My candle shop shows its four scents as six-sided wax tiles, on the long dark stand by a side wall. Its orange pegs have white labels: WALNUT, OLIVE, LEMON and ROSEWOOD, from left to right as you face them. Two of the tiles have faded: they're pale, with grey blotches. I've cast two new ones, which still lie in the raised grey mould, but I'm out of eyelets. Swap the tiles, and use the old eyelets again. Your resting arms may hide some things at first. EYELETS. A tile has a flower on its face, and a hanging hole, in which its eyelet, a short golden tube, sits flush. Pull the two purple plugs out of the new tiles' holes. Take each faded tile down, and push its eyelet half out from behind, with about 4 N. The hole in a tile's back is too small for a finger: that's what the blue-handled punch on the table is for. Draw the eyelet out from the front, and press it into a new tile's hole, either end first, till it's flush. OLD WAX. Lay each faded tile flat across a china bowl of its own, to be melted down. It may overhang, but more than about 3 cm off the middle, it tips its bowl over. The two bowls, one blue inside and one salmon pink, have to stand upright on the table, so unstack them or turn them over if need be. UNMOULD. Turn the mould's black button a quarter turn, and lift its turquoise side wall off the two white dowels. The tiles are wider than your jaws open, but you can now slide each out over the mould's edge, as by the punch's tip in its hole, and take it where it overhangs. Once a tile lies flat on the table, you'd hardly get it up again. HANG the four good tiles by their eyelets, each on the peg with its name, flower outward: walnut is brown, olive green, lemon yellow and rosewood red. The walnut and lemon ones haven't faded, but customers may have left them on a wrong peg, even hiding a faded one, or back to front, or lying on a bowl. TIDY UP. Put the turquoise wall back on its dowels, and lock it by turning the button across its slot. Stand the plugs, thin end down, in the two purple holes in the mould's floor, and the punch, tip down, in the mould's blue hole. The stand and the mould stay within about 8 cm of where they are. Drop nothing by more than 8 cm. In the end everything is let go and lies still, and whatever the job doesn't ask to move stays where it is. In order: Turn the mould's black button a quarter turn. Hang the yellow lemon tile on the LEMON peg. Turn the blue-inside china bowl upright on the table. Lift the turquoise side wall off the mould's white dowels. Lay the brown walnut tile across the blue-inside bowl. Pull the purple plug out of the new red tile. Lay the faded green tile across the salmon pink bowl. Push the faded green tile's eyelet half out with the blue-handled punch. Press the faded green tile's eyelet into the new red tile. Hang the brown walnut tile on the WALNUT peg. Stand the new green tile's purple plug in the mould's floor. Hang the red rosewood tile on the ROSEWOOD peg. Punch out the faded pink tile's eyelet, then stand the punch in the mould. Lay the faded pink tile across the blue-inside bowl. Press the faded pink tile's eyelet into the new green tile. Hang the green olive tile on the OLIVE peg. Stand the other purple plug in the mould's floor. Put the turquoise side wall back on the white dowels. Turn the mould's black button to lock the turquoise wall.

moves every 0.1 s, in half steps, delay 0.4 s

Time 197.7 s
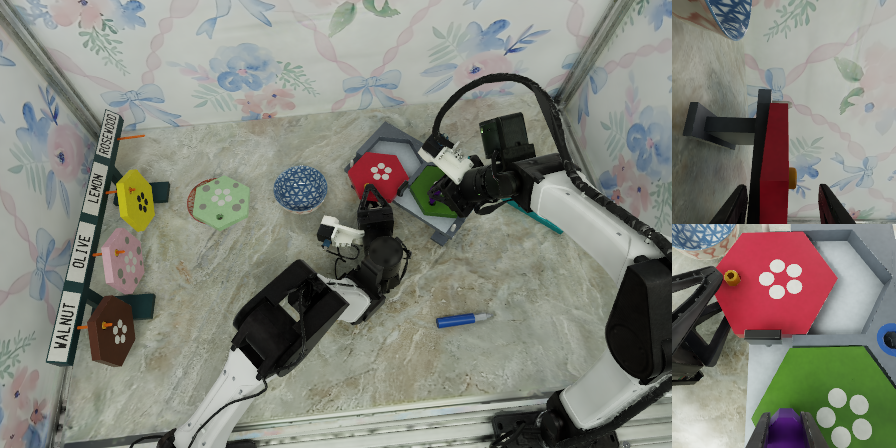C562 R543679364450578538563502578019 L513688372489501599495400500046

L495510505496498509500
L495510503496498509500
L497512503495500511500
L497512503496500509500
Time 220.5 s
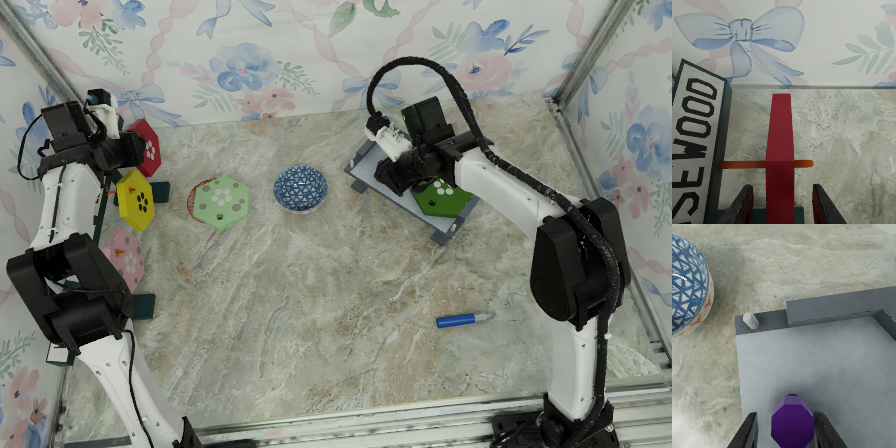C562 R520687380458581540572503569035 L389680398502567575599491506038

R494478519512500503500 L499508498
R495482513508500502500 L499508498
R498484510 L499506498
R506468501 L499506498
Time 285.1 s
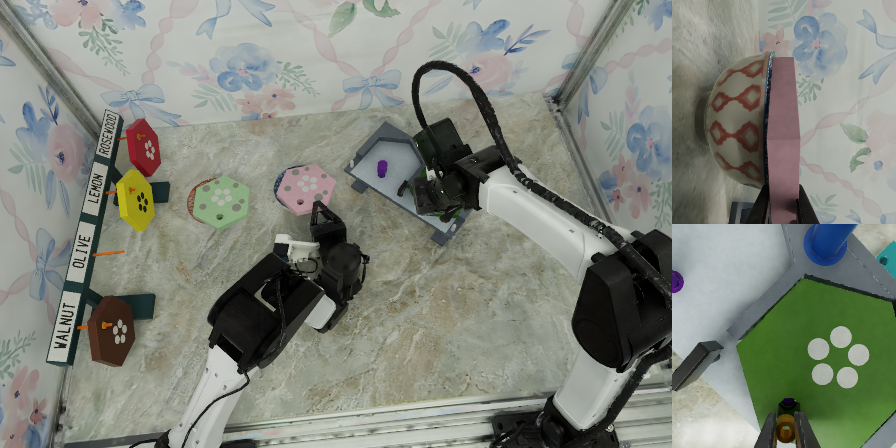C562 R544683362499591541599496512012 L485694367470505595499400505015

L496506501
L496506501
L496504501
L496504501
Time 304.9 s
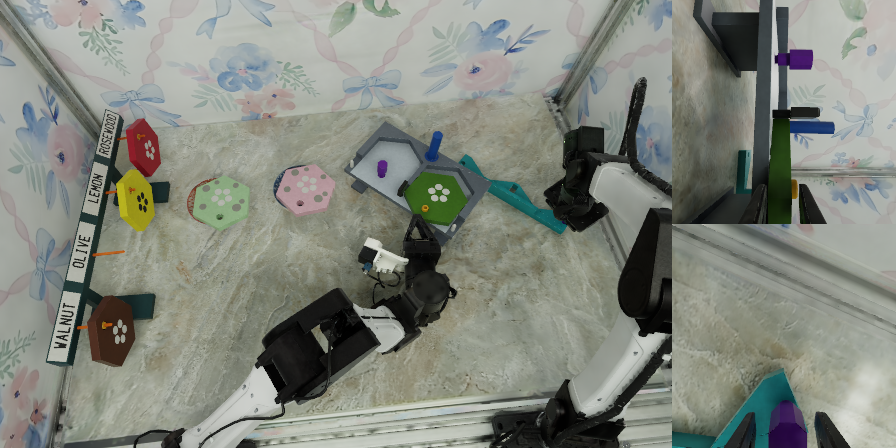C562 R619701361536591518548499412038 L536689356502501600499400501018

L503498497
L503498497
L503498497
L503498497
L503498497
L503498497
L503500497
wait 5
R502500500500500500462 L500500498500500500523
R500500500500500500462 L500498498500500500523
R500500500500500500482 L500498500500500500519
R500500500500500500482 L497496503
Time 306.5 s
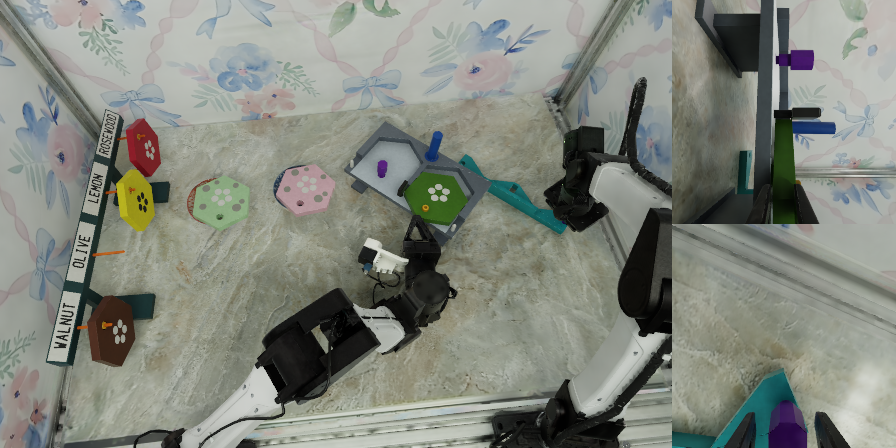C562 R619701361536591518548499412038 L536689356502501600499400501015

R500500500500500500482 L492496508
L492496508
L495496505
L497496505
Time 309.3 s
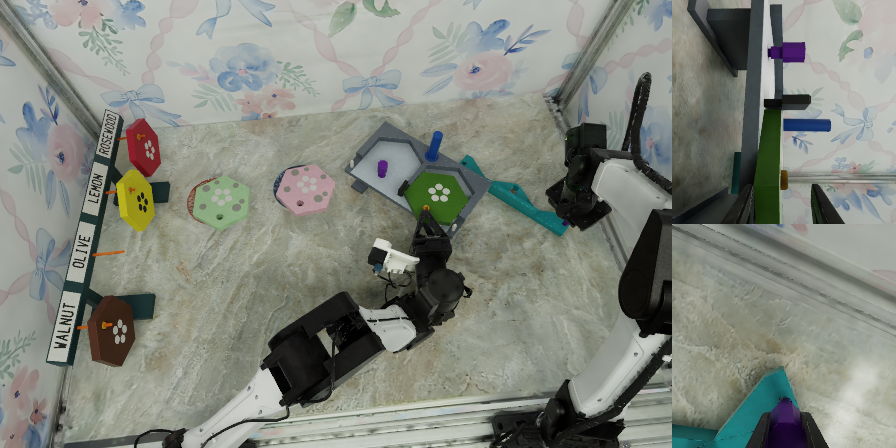C562 R619699360536592516548497412019 L539687356497501600499400501036

R500504498 L558514487500526498500
L558514487500526498500
L558514487500526498464
L559514485500526498464
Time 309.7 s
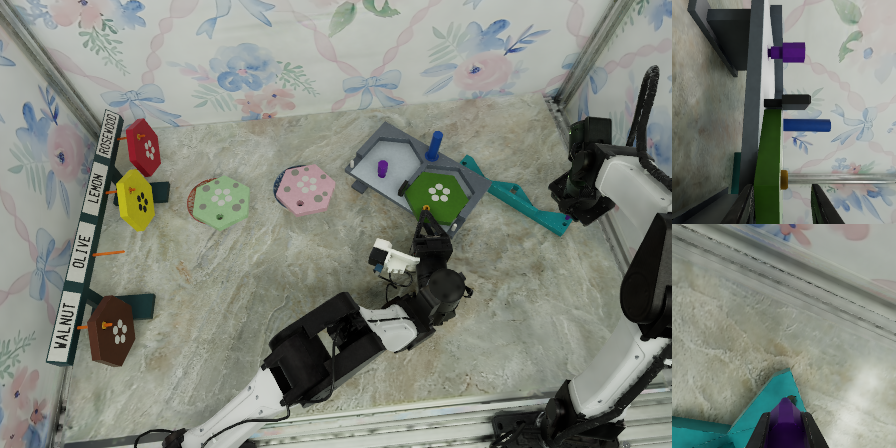C562 R619695361536591519548499412019 L539687356496501600499400501036

L557506486501524494485
L551504485501522496487
L549504485501522496487
L545504484500522498487
L545506484500522498490
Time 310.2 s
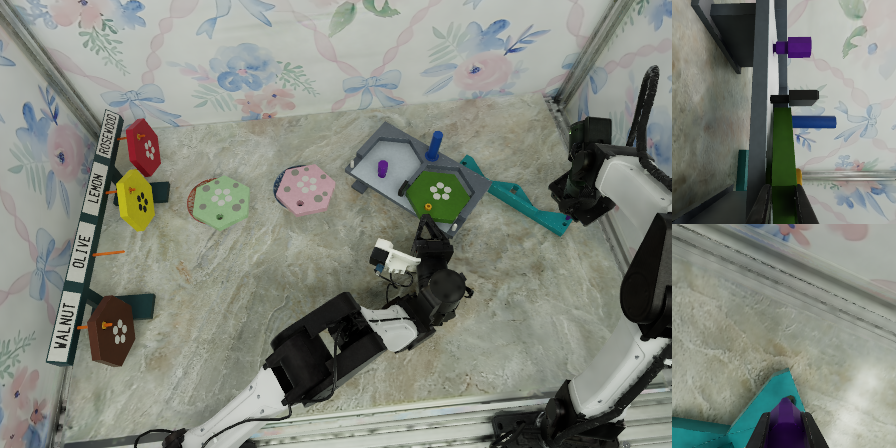C562 R620695361536591519548499412019 L540689356497502600500400502015

L545506482500522498490
L545506482500522498490
L545506484500522498490
L545506482500522498490
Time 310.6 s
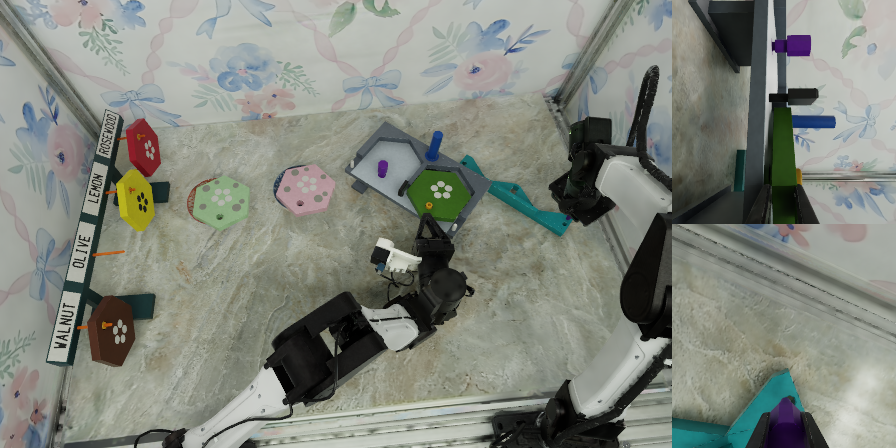C562 R620695361537591519548499412019 L540688356497502600500400502015

L545506484500522498490
L545506482500522498490
L545506482500522498490
L545506484500522498490
L545506484500522498490
L545506482500522498490
L545506484500522498490
L545506484500522498490
L545506482500522498490
L545506482500522498490
L545506482500522498490
L545506482500522498490
L534504487500518498490
L521504490500512500490
L510502494500506502490
L500502498499502504490
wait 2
L496504489
L490504481
L485504474
L483504469
L486502472
L487496474
L486496472
L486496470
L484498470
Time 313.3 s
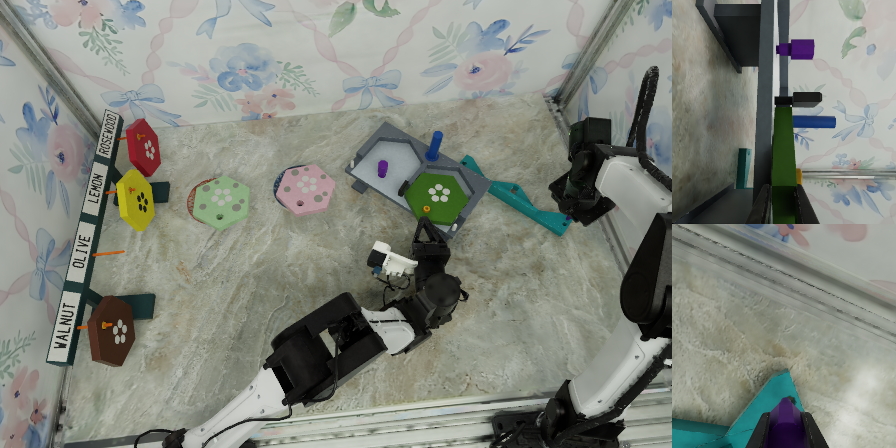C562 R620696361537591519548499412019 L539689355499501600499400501015

L484498470
L484498470
L488498473
L491498477
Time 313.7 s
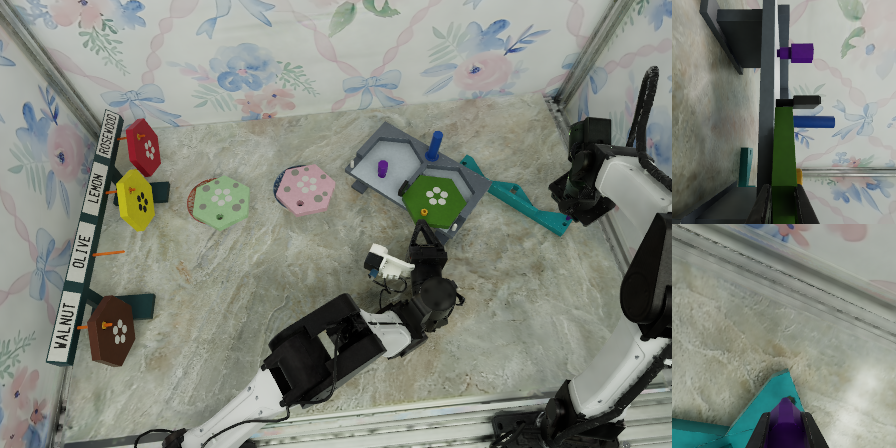C562 R620696361537591519548499412019 L538690353500501600499400501015

L492496480
L494496480
L494496480
L494498480
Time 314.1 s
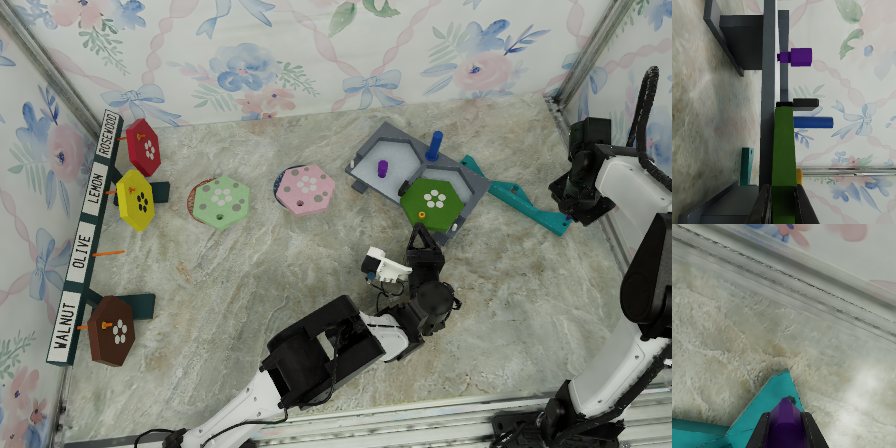C562 R620696361537591519548499412019 L536690352500501600499400501015

L495498485
L498498489
L501498494
hold
hold
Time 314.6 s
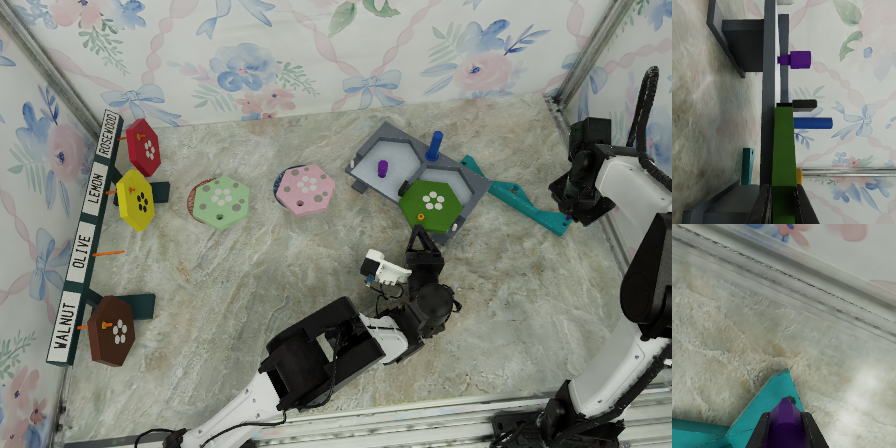C562 R620696361537591519548499412019 L536690350499501600500400501015

hold
hold
L502500500500500500523
L502500500500500500523
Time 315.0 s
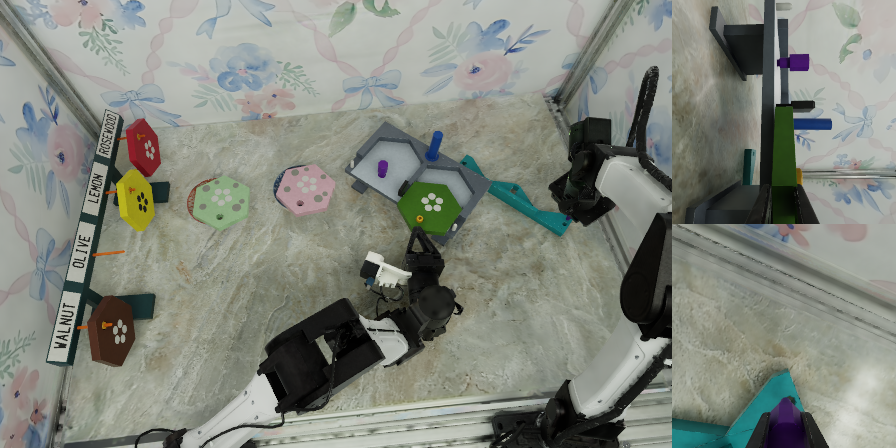C562 R620696361537591519548499412019 L535689349498502600501400502015

L500498500502500499518
L480494516503492497500
L467494527503488497500
L467494527503488495500
L475494519503490497500
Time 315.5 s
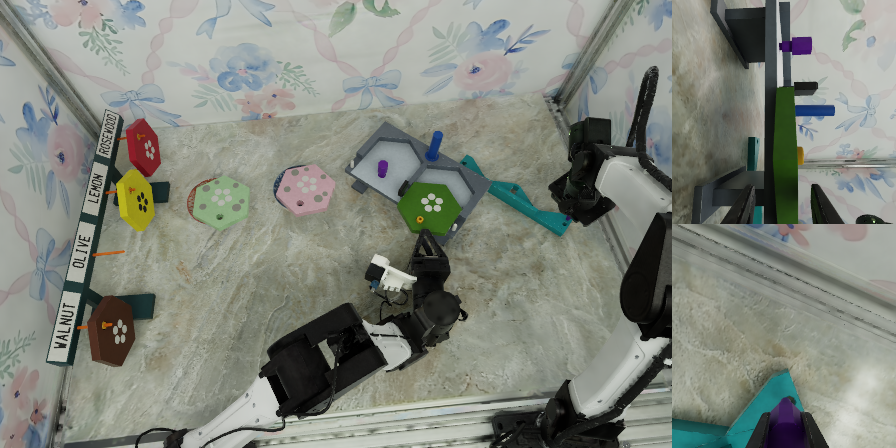C562 R620696361537591519548499412019 L540690346503503600503400503036

L488498507501494496500
hold
hold
L503500505
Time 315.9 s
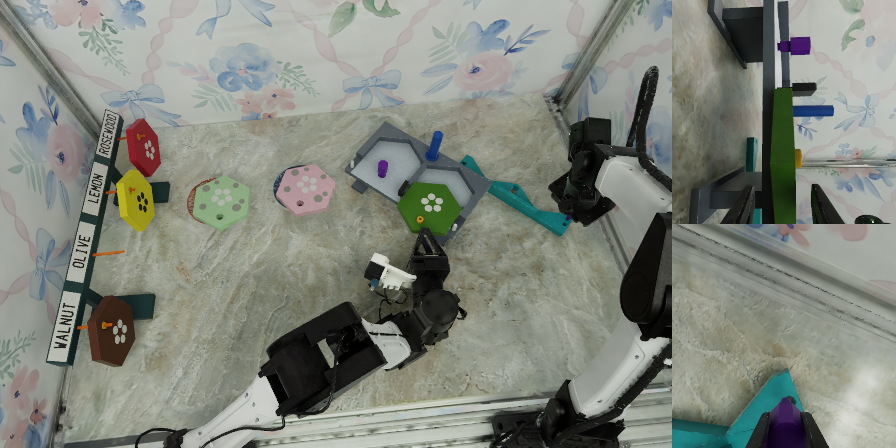C562 R620696361537591519548499412019 L538689348502502600502400502036

L504500511
L506500518
L507500524
L504504526
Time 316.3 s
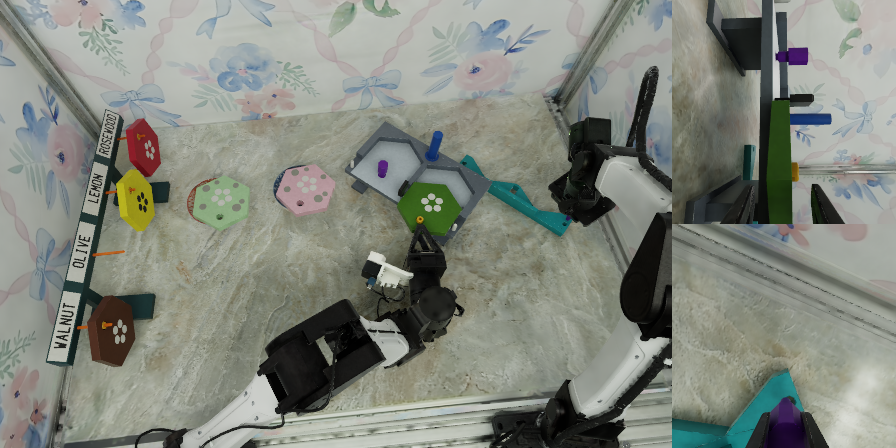C562 R620696361537591519548499412019 L536689349500502600502400502036

L504512526
L505514522
L509512523
L509514523
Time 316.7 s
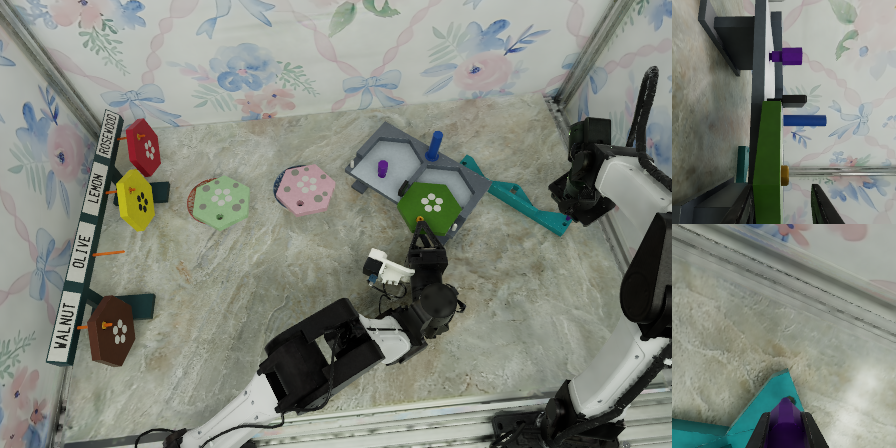C562 R620696361537591519548499412019 L537687350499501600500400501036

L509516523
L508514518
L507514514
L507514512
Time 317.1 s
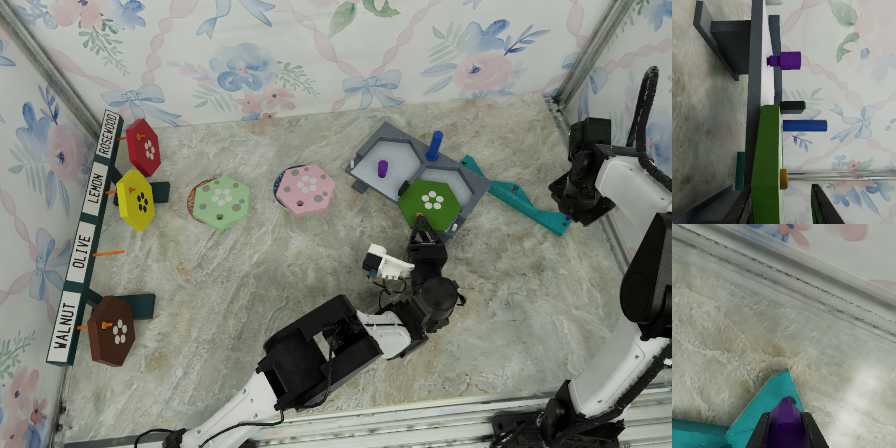C562 R620696361537591519548499412019 L536687353497501600501400501036

L506514512
L506514512
L504514509
L505512505
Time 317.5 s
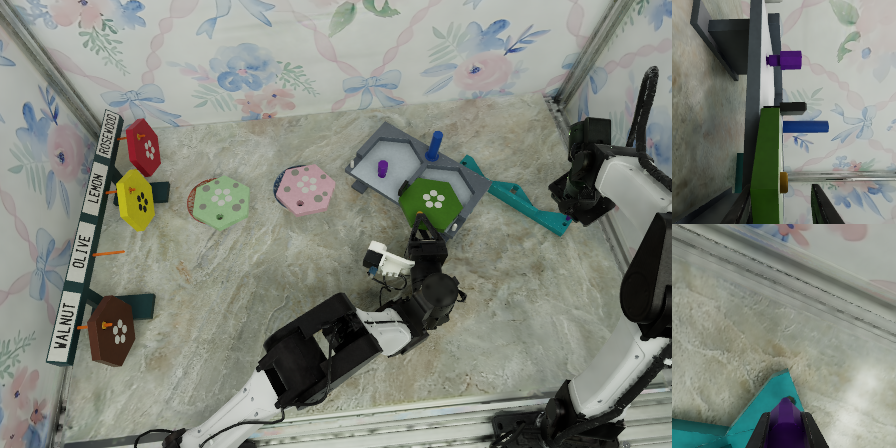C562 R620696361537591519548499412019 L537687354497501600501400501036

L504512499
L503510497
L501508496
L501506496
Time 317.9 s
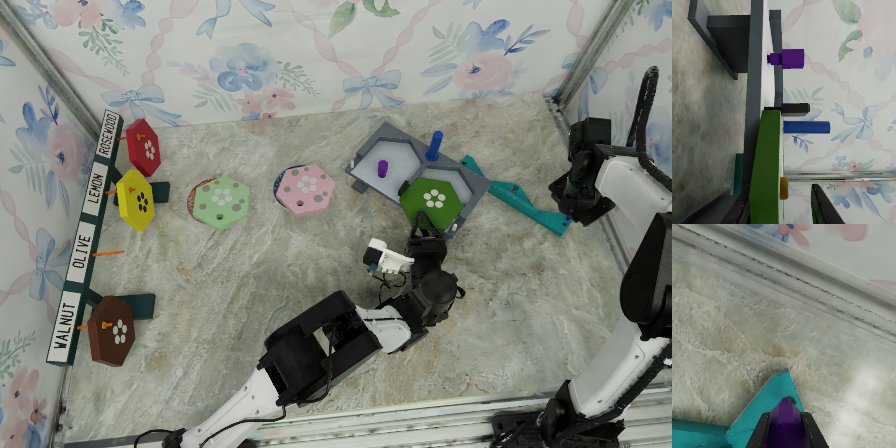C562 R620696361537591519548499412019 L537687355498501600500400501036

L501506496
L501506496
L501506496
L501504496
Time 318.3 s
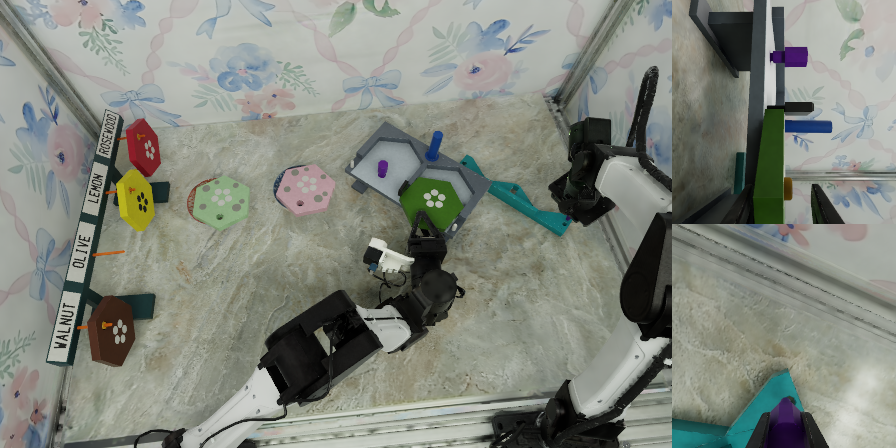C562 R620696361537591519548499412019 L537688356499501600500400501036

L499504498
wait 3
L503504495
L508506492
L511508490
L517506490
L514498491
L511492496
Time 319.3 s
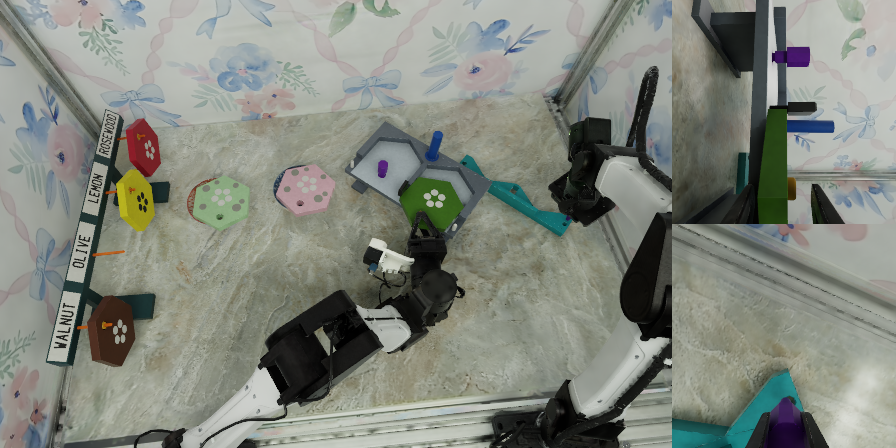C562 R620696361537591519548499412019 L537689356499502600500400502036

L504486499
L504486501
L502488500
L504486501
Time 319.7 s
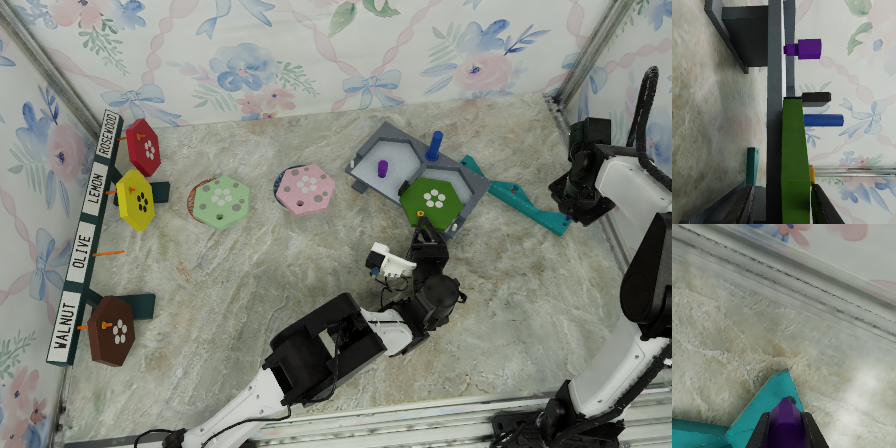C562 R620696361537591519548499412019 L539691354500503600502400503036

L504488501502498499464
L502492500502500499464
L500498498502500500485
L500500498500500502487
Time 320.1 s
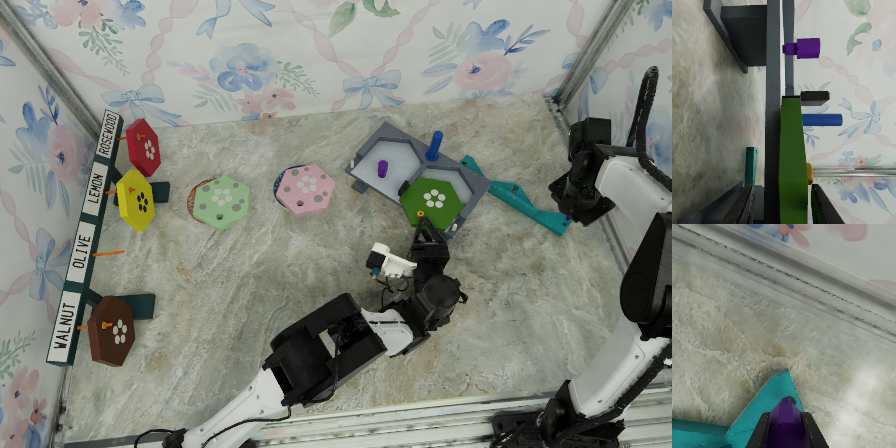C562 R620696361537591518548499412019 L539691354500503600502400503036

L500500498500500502487
L500500498500500502487
L497500495
L494500490
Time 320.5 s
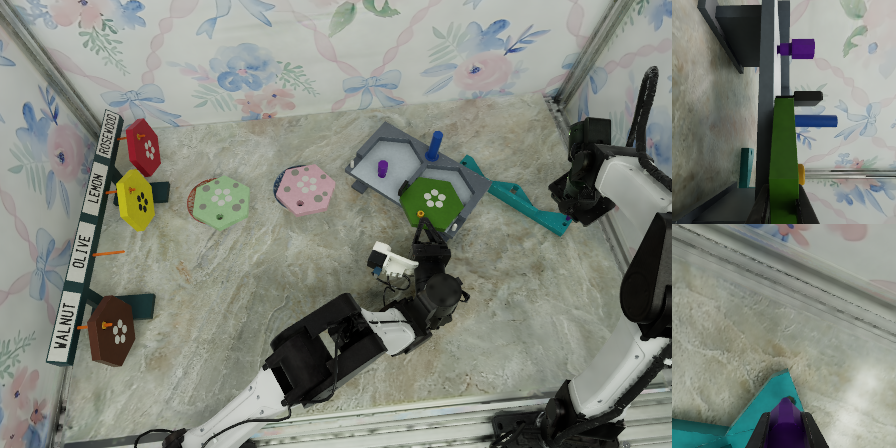C562 R620696361537591518548499412019 L539690354499502600500400502015

L493500488
L490500483
L488500483
L486500480
L490498483
L493498488
L494498490
L496498491
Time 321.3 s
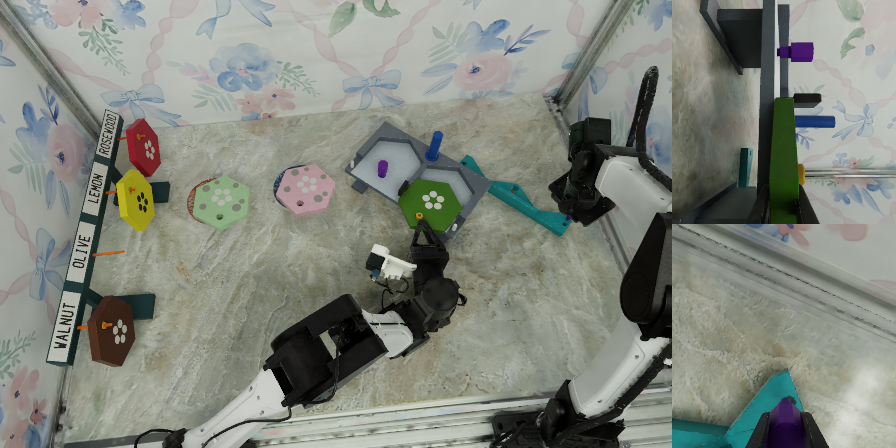C562 R620696361537591518548499412019 L538690353499500600499400500015

L496498491497500503540
L496498493497500503540
L497496495498500501538
L498482501501500496510
L496474507504500493505
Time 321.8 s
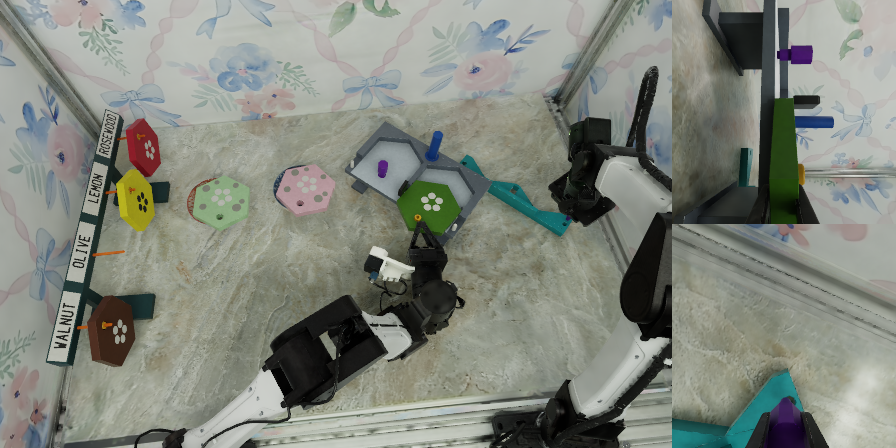C562 R620696361537591518548499412019 L537690352499500600500400500019

L496474507504500493500
L499482506504500493500
L501492502
hold
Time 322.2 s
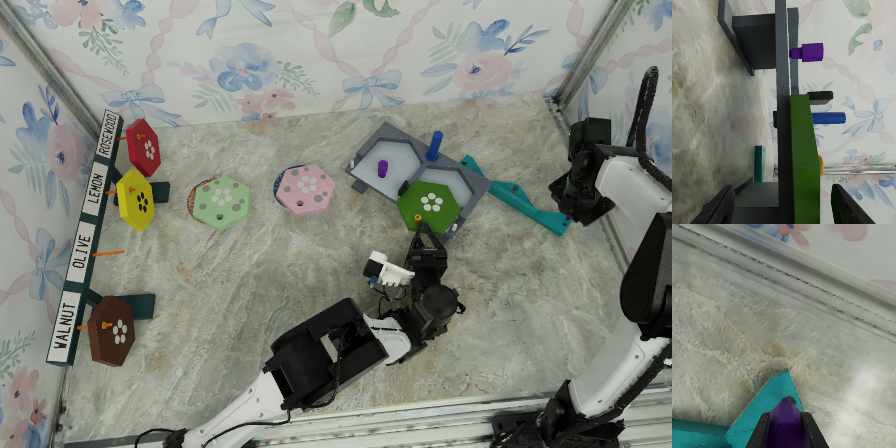C562 R620696361537591518548499412019 L537693350499503600504400503062

hold
hold
hold
L500504502
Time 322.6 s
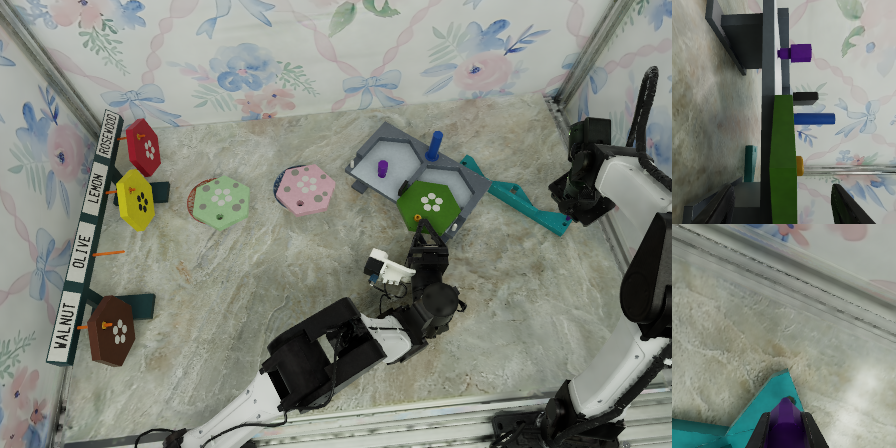C562 R620696361537591518548499412019 L538690351499502600502400502062

L500506502
L500506502
L500506502
L500506502
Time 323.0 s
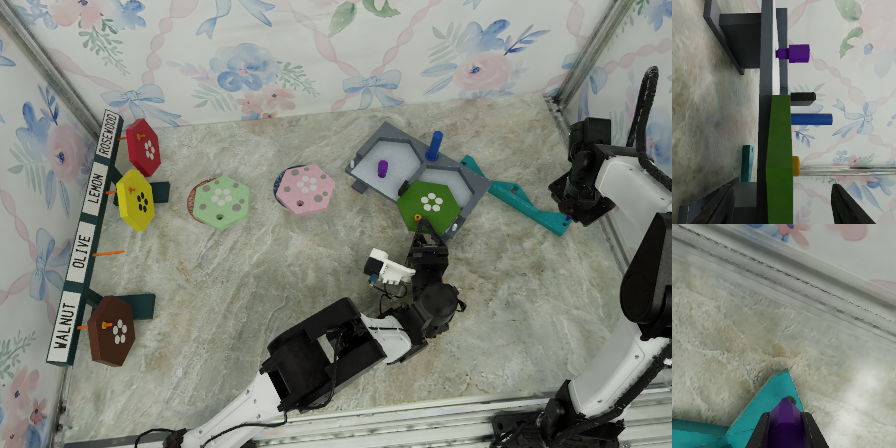C562 R620696361537591518548499412019 L538689351499501600501400501062

L500506502
L500506502
L500506502
L500506502
L500506502
L500506502
L500506500
L500506500
L500506500
L500506500
L500506500
L500504500
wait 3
L499500506
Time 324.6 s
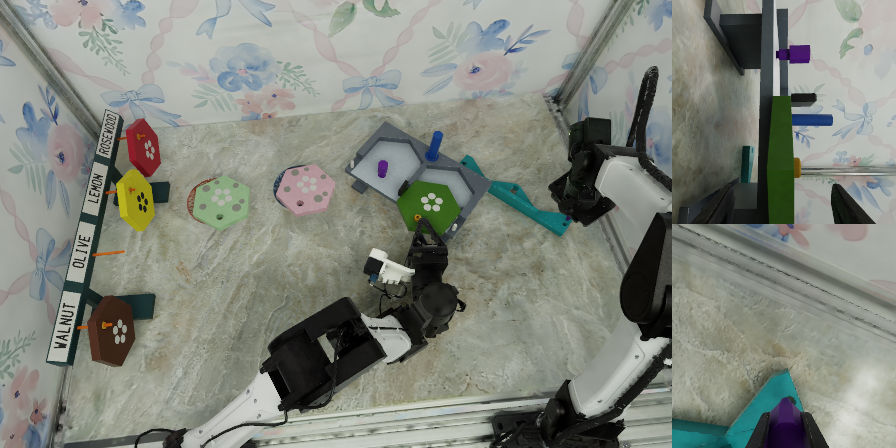C562 R620696361537591518548499412019 L537689351499501600501400501062

L497500512
L496500518
L498500518
L498504518
L500504516
L502506511
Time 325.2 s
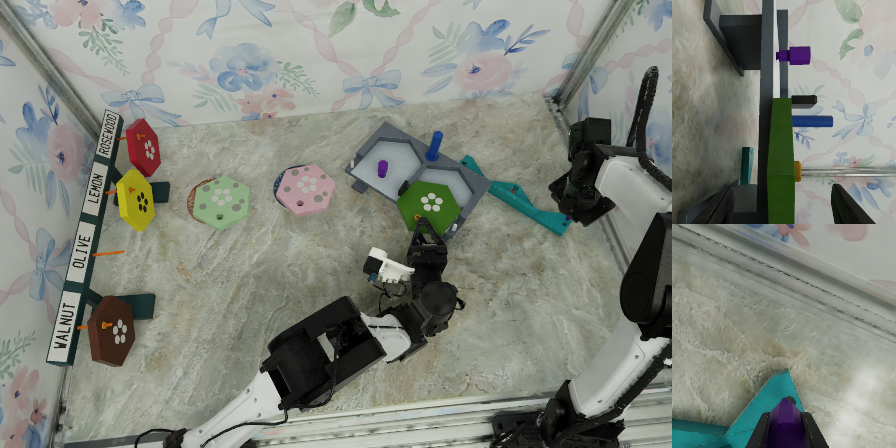C562 R620696361537591518548498412019 L537689352499501600500400501062

L502506511
L499506512
L500506508
L501506506
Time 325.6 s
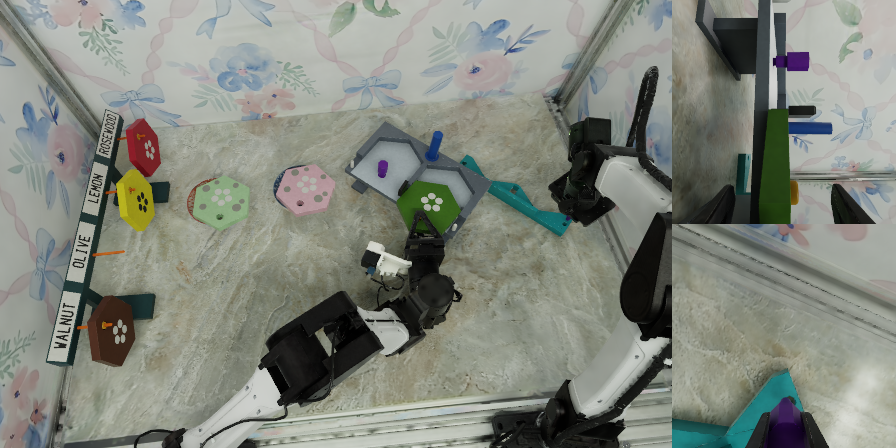C562 R620696361537591518548498412019 L536689355498501600499400501062

L501506502
L504506499
L504506499
L504506499
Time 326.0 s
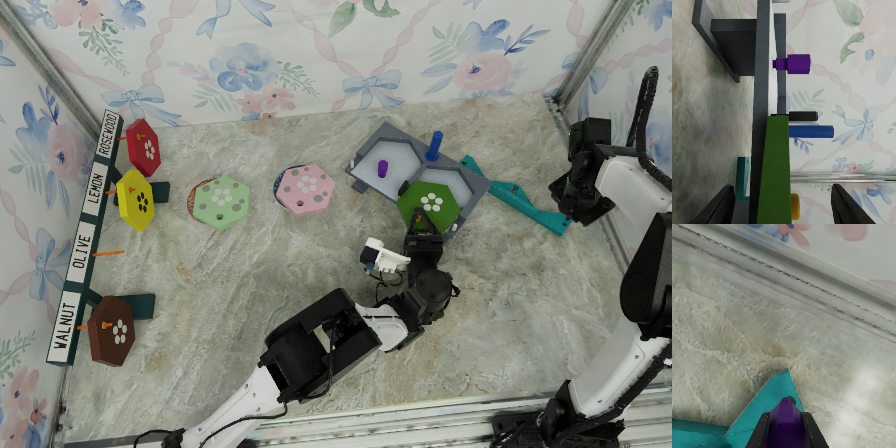C562 R620696361537591518548498412019 L536689357498501600500400501062

L502504499
L502504499
hold
hold
hold
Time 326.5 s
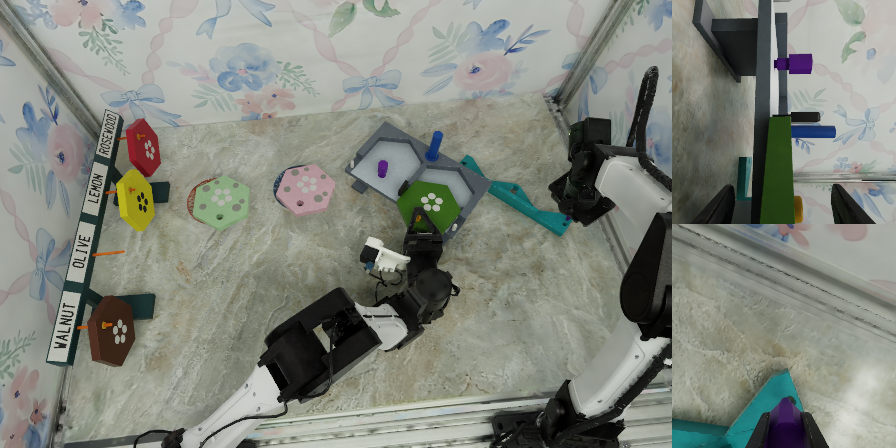C562 R620696361537591518548498412019 L536689357499501600500400501062

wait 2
L500500498500500500460
L500500498500500500460
L500500498500500500460
L500500498500500500478
L500500498500500502487
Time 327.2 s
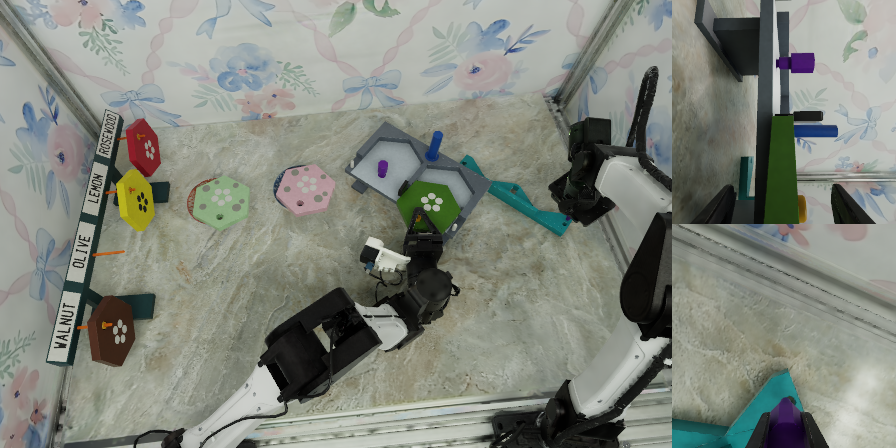C562 R620696361537591518548498412019 L536690357499501600501400501053

L500500498500500502487
L500500500500500502487
hold
hold
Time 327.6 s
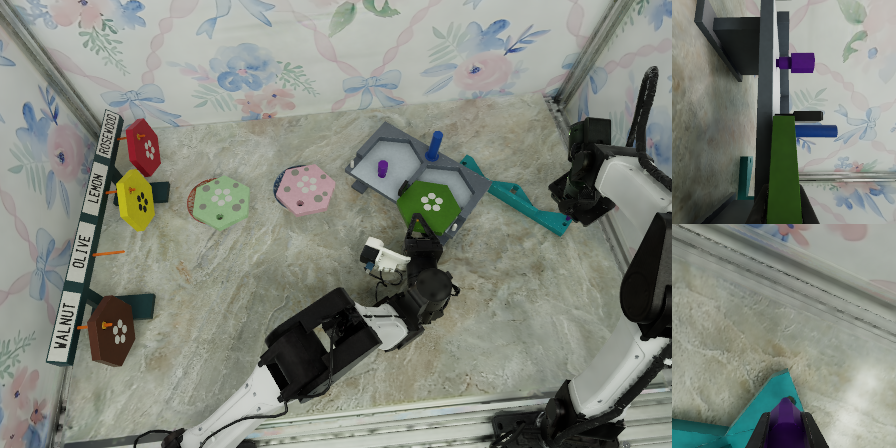C562 R620696361537591518548498412019 L536690357499501600500400501015

hold
hold
L500500500500500502535
L500500500500500502535
L500498500500500500526
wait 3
L500496500
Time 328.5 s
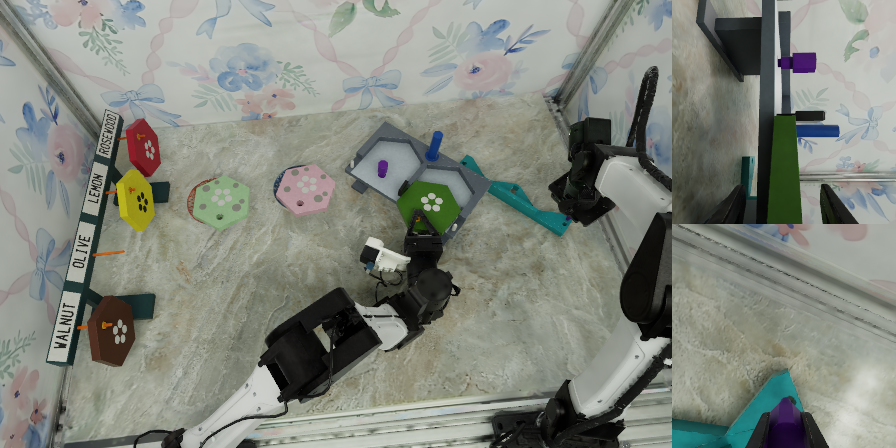C562 R620696361537591518548498412019 L536690357499502600501400502048

hold
L505496495500502500500
L509498490500504500500
L513498489500506500500
L516498485500508500500
L519498482500510500500
L519498480500512500500
L516498483500510498500
L514494485502510499500
L516490485503508497500
L513490487503508497500
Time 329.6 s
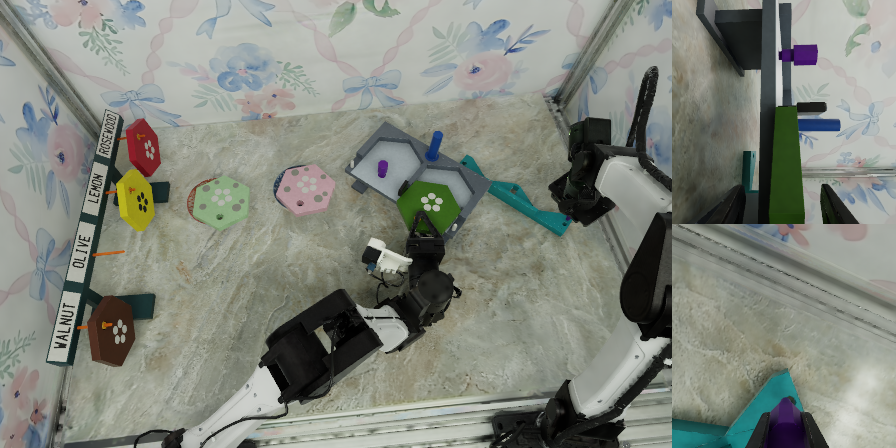C562 R620696361537591518548498412019 L538690356502502600502400502048

L509490488501506496500
L506492491
L501492494
L503490495
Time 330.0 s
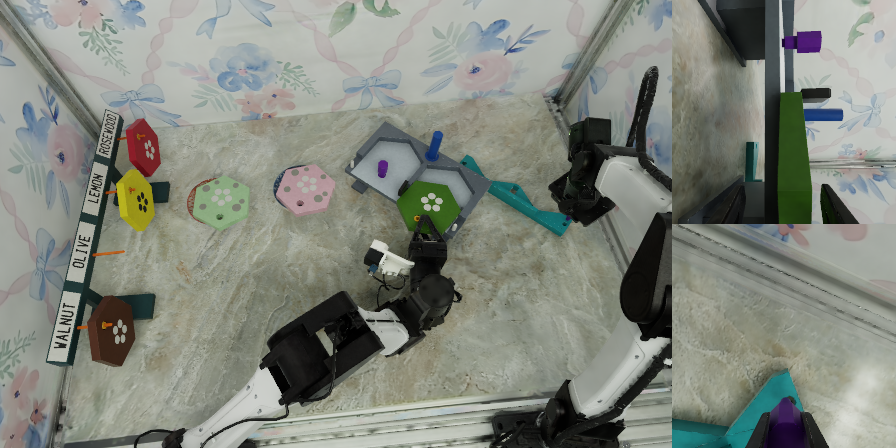C562 R620696361537591518548498412019 L539691354505502600502400502048

L501490494
L501488494
L503486497503502497460
L502482499503500495460
